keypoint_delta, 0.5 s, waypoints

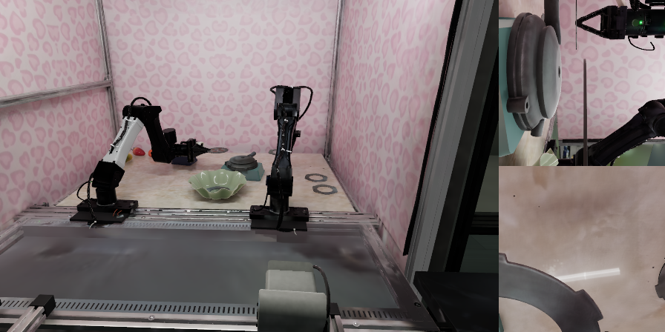R 180 422 1426, -1 100 -1, 98 1 -20, 19. L -190 422 1425, 100 -2 -10, -2 -100 2, 2. Camera 536, 0 33 94, 100 0 0

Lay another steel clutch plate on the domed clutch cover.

R449485495514501496492500503 L500500500500504500500495500
